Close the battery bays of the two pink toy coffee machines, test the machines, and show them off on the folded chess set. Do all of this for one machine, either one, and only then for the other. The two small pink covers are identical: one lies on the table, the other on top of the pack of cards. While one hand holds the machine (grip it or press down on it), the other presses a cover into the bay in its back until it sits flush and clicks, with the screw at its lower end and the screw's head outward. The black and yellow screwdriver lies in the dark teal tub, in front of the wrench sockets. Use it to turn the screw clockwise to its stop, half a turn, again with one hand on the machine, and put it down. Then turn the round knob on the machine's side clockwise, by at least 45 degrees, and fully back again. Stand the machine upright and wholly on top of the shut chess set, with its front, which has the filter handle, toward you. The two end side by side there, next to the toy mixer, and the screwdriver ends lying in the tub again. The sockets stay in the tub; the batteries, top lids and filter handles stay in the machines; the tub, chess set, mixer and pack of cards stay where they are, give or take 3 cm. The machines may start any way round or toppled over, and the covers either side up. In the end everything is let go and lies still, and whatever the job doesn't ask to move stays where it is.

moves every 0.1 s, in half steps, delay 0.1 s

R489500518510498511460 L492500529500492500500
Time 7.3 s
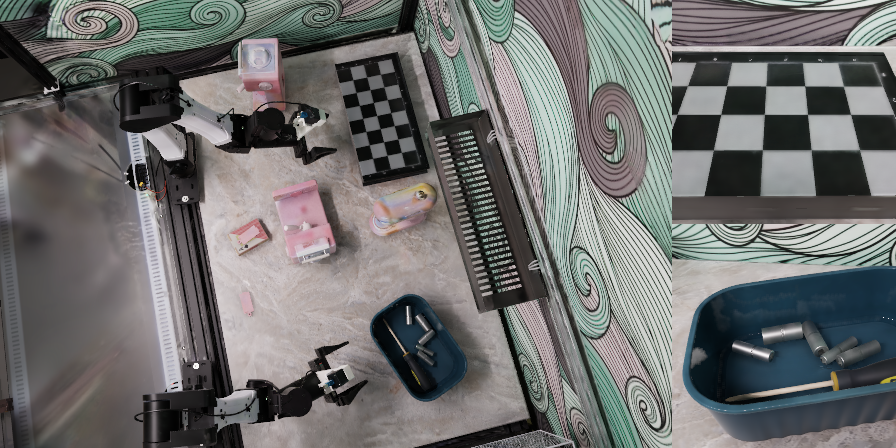C576 R513826246586527544544507411093 L499826386592535518520499402093

R475500538519494519460 L485500559500482500500
R475498538519496521460 L485500563500482500500
R469496547524494523473 L482500569500480500500
R467502550527494528483 L481500574500478500500
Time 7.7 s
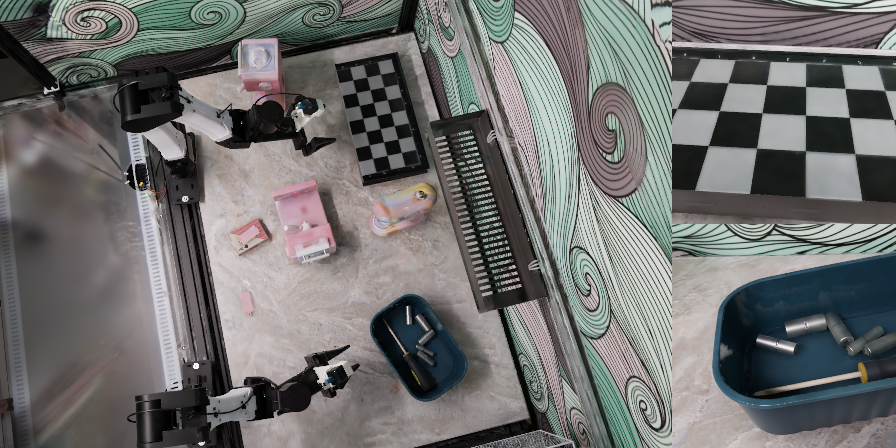C576 R510826250583529548545516412037 L497826394590535525528499404093

R470504543524496527500 L482498566500482500500
R467504548529496530500 L490498538500488500500
R462502554531494534500 L498498510
R457500563536492537500
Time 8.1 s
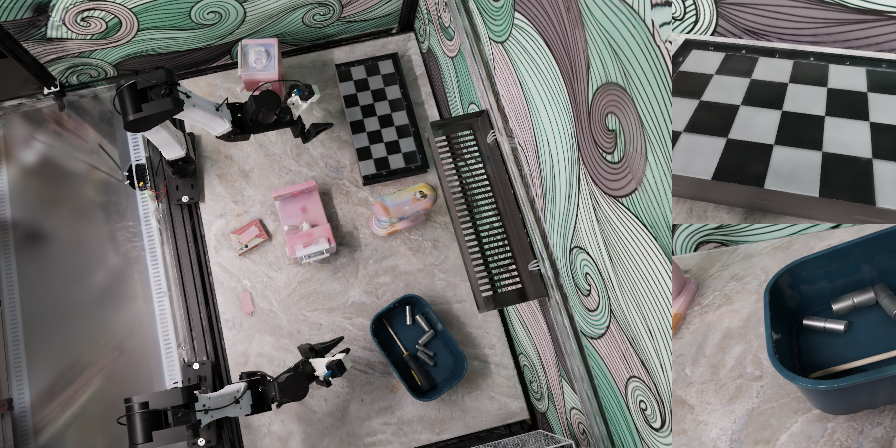C576 R506827258577534554545532417027 L495826404587535534536498407093

R454498568538492539500
R454498568539492541500
R454496570541492540500 L501498504
R454494570541492540500 L501498504
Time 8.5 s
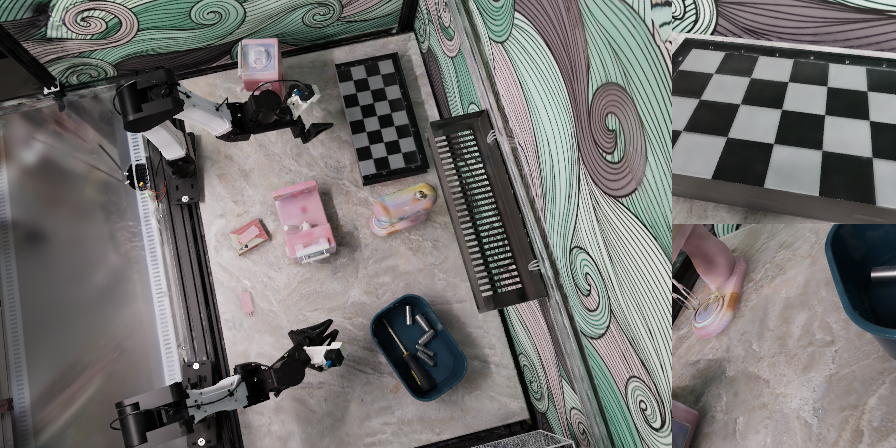C576 R498828269566537565539557428027 L495826404587535534536498407093

R456490569541492540500
R456490569541492540500
R456490569541492540500
R460490567538492537500
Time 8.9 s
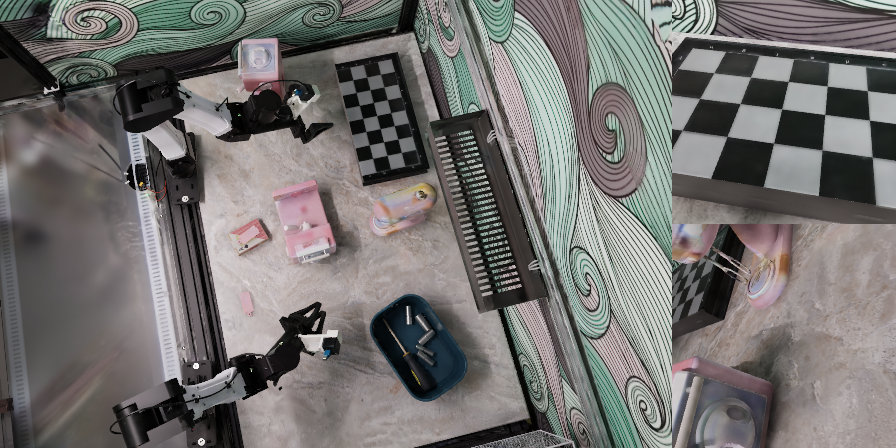C576 R491828280556537575529576441027 L495826404587535534537498407093

R467488560535492531500
R473484551532494525500
R485484535525496516500
R486482528520498511500
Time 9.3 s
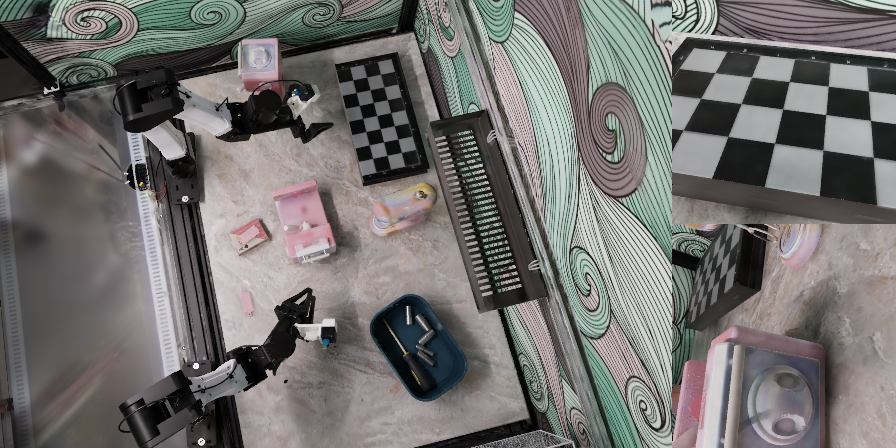C576 R486829287548535580518586452027 L495826404587535534537498407093

R488484526518496509500
R486486526517496507500
R486490524515496508500
R486488524513496508500
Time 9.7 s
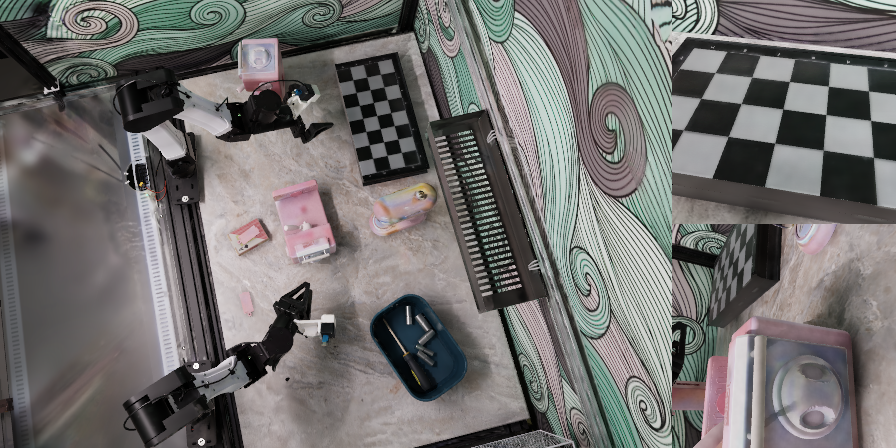C576 R485828290546532583513590459027 L495826404587535534537498407093

R485488522513496506500
R487490520513496506500
R491494518511496504500
R492492511509498503500
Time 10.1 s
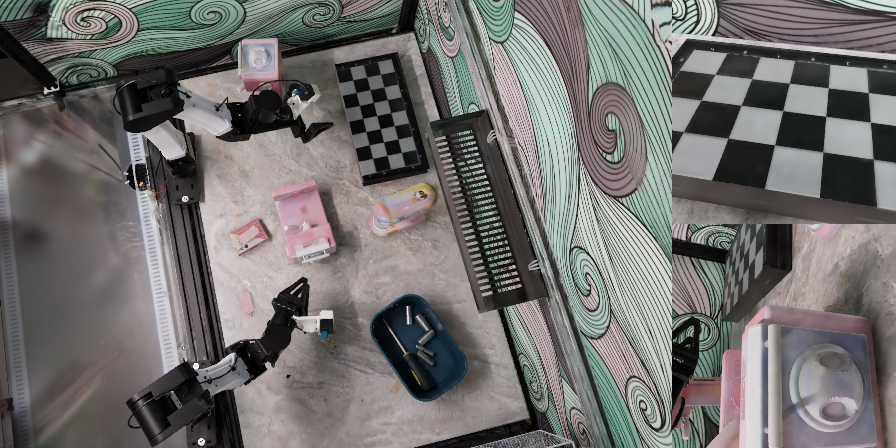C576 R483828293544529585509593463027 L495826404587535534537498407093

R493492509506498499500
R493492507
R495494505
R494496503
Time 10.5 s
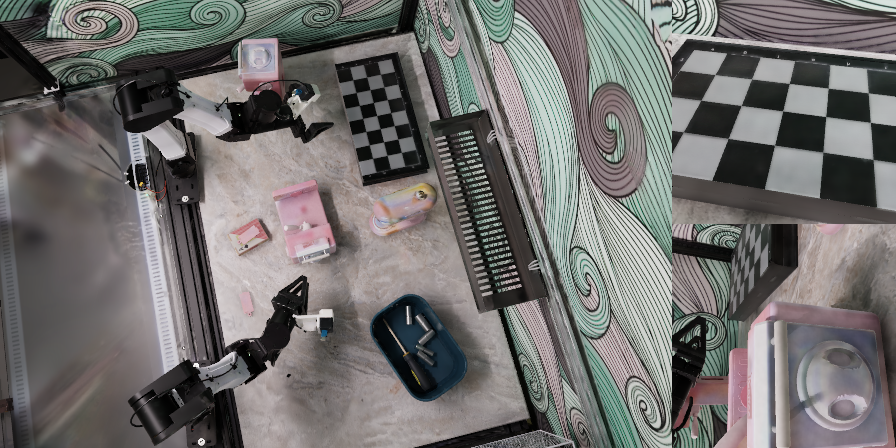C576 R483827294543528586508594466027 L495826404587535534537498407093

R494496503
R494498503
R498498502
hold
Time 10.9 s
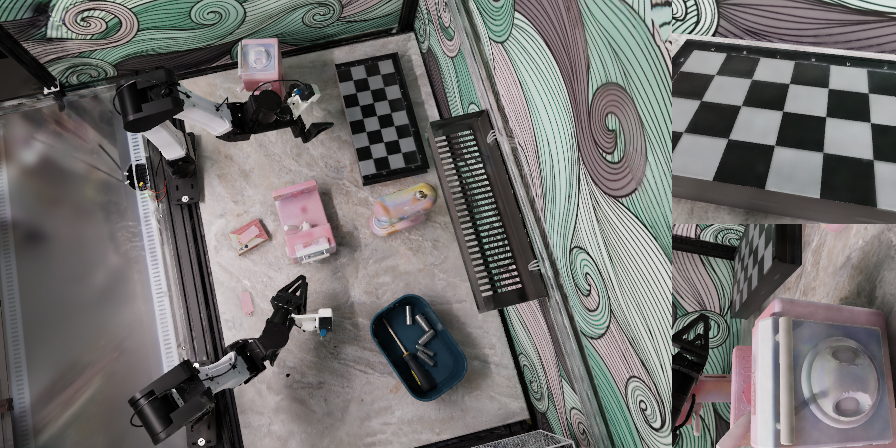C576 R482827295543527586509594466027 L495826404587535534537498407093

hold
hold
hold
R510508523
R519514544498498500500
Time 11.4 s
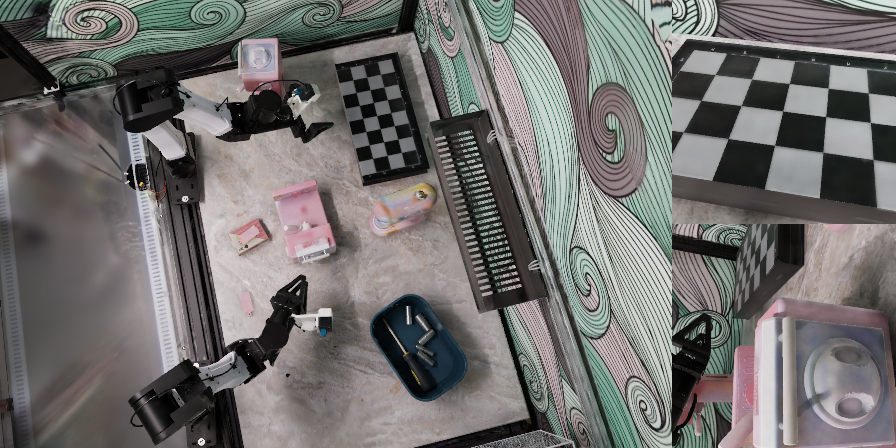C576 R482827295542527586509594466027 L495826404587535534537498407093

R521510543
R529496542
R530490536503502491500
R530494538503502493500
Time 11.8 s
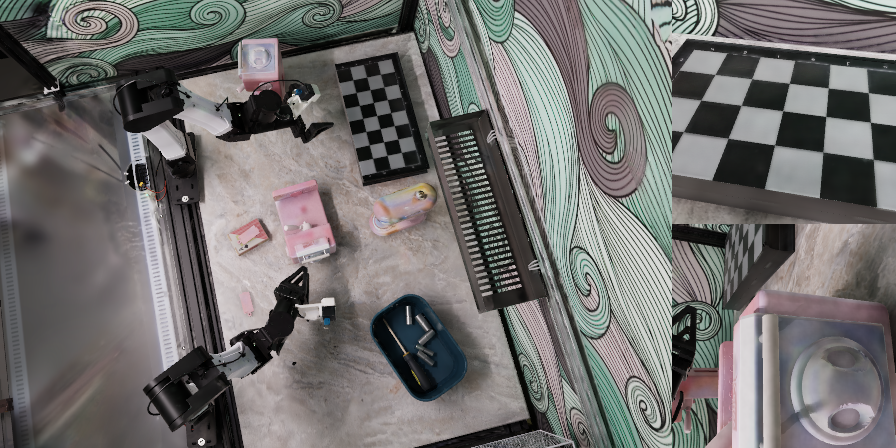C576 R484831302539529587509593465027 L495826404587535534537498407093

R527496530501502494500
R524492525501504494500
R521490521501504496500
R519492521501504496500
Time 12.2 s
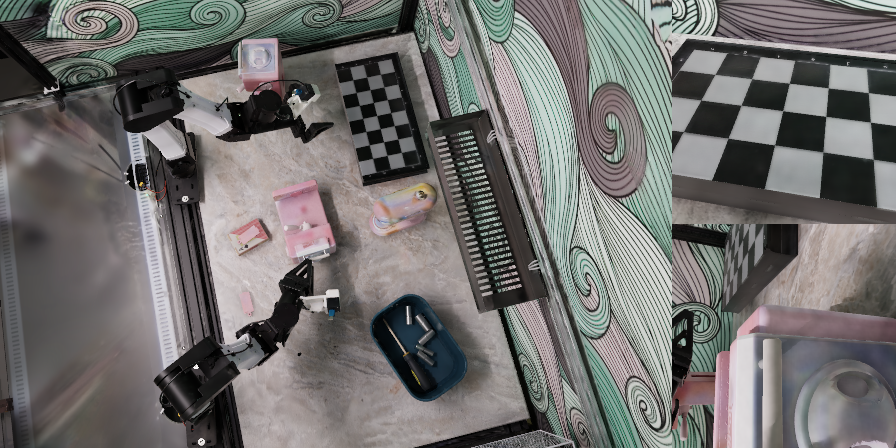C576 R486832306539529587510593465027 L495826404587535534537498407093

R519494521
R519496519
R519496519
R519494515
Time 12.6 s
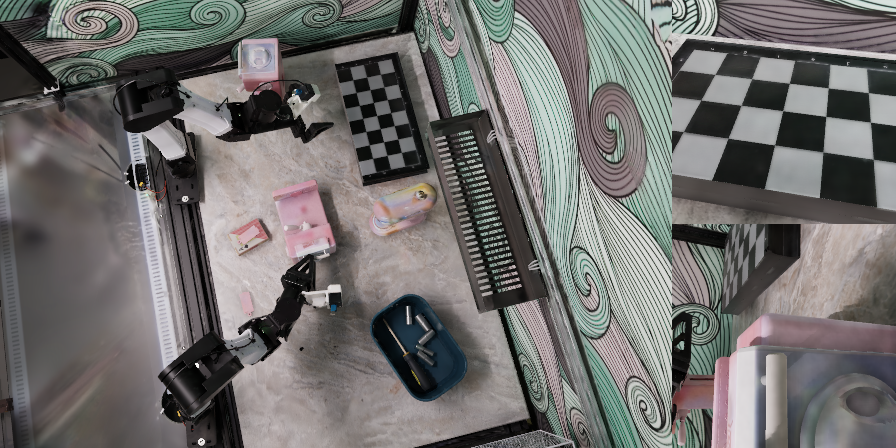C576 R487833308539529587510593465027 L495826404587535534537498407093

R514492512
R513490506
R513490506
R513490506
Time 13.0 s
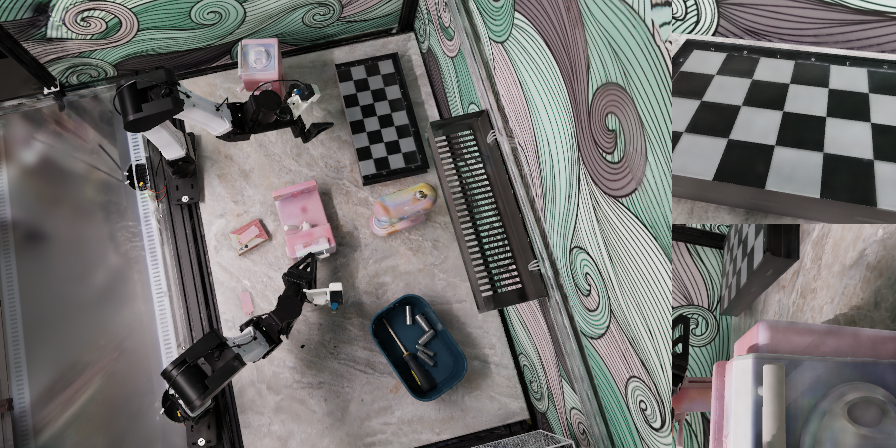C576 R487833309539529587510593465027 L495826404587535534537498407093

R513490506
R509492505
R504496501
hold
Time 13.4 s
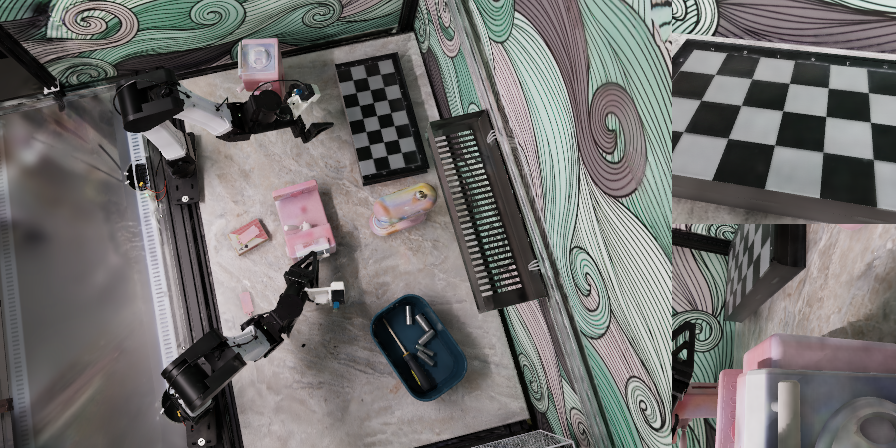C576 R489832310541528587511593465027 L495826404587535534537498407093

hold
hold
R500500500500500500482
R500500500500500500482
